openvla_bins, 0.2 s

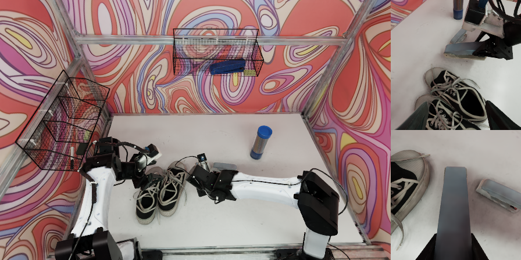R 44 205 859, -11 5 99, 96 -27 12, 32. L -141 147 766, 70 13 70, 46 67 -58, 69. Camera 884, 0 -65 -76

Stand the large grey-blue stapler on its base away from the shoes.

124 120 127 123 114 105 0 128 128 127 127 128 128 187
